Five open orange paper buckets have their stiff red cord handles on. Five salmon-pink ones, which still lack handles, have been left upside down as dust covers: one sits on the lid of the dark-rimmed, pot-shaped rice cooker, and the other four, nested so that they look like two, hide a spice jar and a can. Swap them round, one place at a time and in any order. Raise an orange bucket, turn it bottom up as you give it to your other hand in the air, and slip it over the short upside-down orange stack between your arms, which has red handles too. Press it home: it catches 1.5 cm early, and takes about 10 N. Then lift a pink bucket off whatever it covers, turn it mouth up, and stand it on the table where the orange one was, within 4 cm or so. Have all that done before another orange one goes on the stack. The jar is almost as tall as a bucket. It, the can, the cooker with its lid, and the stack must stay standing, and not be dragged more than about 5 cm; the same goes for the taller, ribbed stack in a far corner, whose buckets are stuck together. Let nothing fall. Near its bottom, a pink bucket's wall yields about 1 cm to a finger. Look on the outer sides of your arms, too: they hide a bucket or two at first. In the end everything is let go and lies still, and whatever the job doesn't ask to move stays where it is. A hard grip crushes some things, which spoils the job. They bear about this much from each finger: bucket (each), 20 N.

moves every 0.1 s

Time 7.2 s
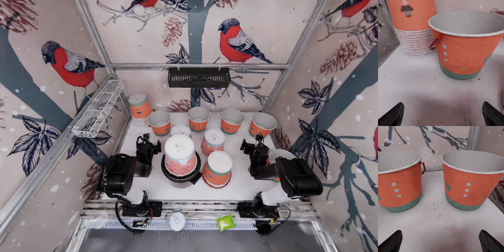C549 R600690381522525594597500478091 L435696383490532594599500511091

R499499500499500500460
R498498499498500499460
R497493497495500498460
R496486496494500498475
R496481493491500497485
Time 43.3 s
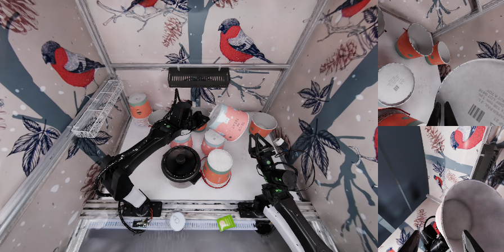C549 R570624343464450579500584554050 L525635374579535551549415482003

hold
hold
hold
hold
R498498503500499500500
R495496506500498499500
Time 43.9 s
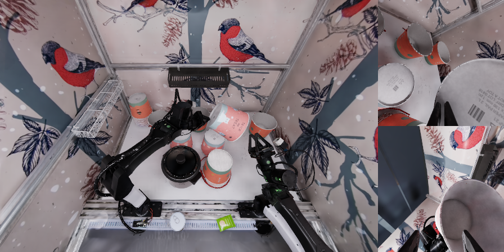C549 R570625344464451579500585553050 L525635374579534551549414482003

R492492510502496499500
R491488512504494499500
R488484511506492499500
R487479509507492500500
R486476504508493501500
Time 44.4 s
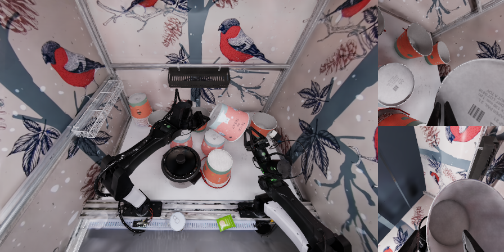C549 R566623352458453578500586552050 L525635374579534551549414482003

R486476502508496502500
R487480501506497502500
R489484502505499502500
R497488502504501502500
R501491499503502501500
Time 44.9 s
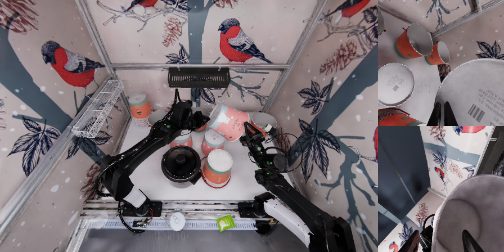C549 R560619355455450574497584554050 L525635374579534551549414482003

R504494498503502501500
R503494497503502501500
R503495497
R502495497
R502497498
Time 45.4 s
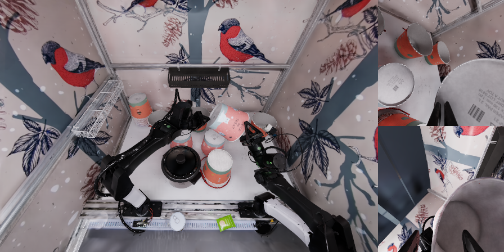C549 R560619355456449574497583555050 L525635374579534551549414482003

R501497498
R501498498
hold
hold
hold
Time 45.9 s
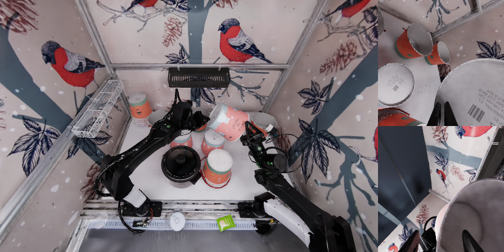C549 R561618354457448574497583556050 L525635374579534551549414482003

R500501500499499500460
R500501500499499500460
R500501501499499500476
R500502502
R500502502
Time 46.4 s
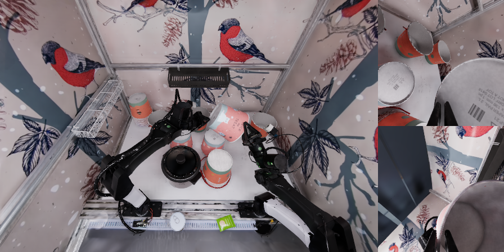C549 R561617354457448573497582557008 L525635374579535550549415483003

R499502502 L499498501
R499502502 L499498501
R499502502 L499498501
R499502501 L499498501
R498502501 L499498501
R498502501 L499498501
R499502501 L500497501
R500502501 L500497500
R499502501 L500497500
R499502501 L500497500
R499502501 L500497500
L500497500
L500497500
L500497500
L500498500
L500498500
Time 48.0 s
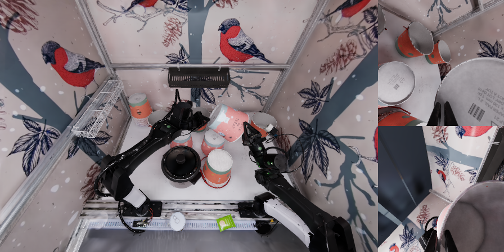C549 R561617354457448574496583556007 L525636374579535550549415483003

L500497500501500500524
L500498500501500500524
L500499500500500500514
R502497498502502500500 L499502499
R502497498502502500500 L499502499
R502497498502502500500 L499502499
R506499499502502499500 L493499498
R510501499502502499500 L487496497
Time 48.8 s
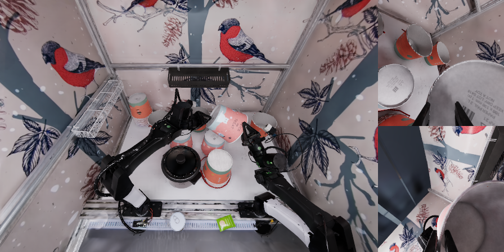C549 R561618355456450574496584554007 L525634374579533551548415480027

R512503499 L480496499501503504500
R512506499 L473498502503505509500
R511509498499500497500 L482511511507510517500
R511509497497502494500 L493520517511514523500
R513513497494505487500 L504531523514518527500
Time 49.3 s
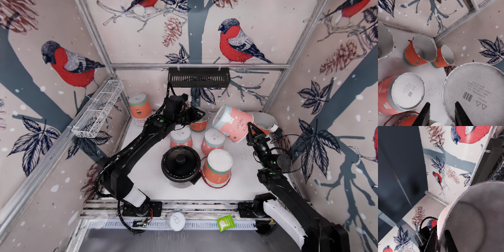C549 R567619355458451576503584555007 L518631379578537550557425467027

R514521501490508481500 L507547527514520530500
R515528506486511476500 L506552529514520532500
R515531508484511473500 L504549529516521531500
R516536507482511471500 L504545529518521530500
R517540506481512469500 L503545529518522530500
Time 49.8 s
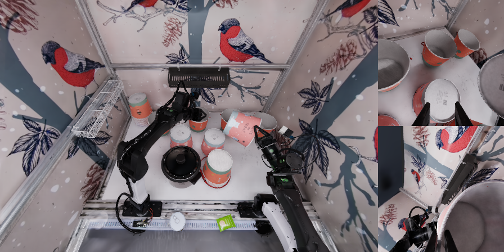C549 R576625355461473588535584541007 L520645393573553543567458439027

R518546504479511468500 L502547531518522530500
R520548502478511466500 L501549532518521531500
R523549499478510465500 L498551533518521531500
R524550497478508465500 L497552532517521531500
R526552495477507465500 L496550530516520529500
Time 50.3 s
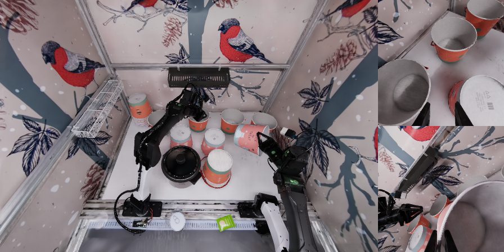C549 R585639355474511596571570511007 L523658407564564542555500416027

R527553494476506465500 L495548528514518528500
R529551491475504464500 L494540519510514523500
R533548489475504463500 L494533513507510518500
R538545487475503463500 L493526505502506512500
R539544486474502463500 L495520502499503508500
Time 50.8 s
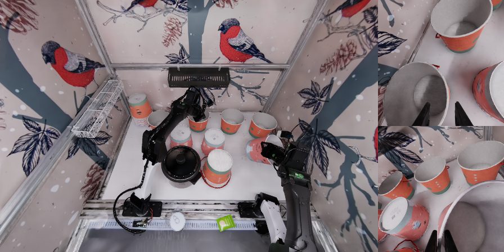C549 R597657353492548587593535489007 L522666414556570544539524411027

R541544484473501464500 L496518502497501505500
R542544483472500464500 L497518501495500504500
R540544483473499467500 L497520500495500503500
R538544485475498470500 L497521500494500503500
R528539489482498479500 L497520499494500503500
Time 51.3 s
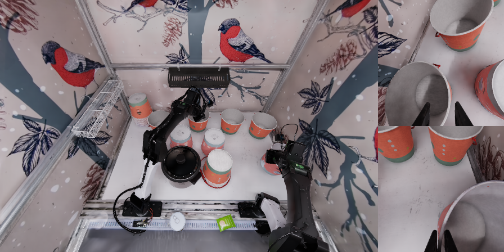C549 R610674348514573566599494485007 L522667414555572543537525411027

R519538492488499486500 L497515499495499502500
R511530495494500492500 L498506500
R507519500499500494500 L500496500
R506508503502501495500 L501494500
R506502503502501496500 L501494501
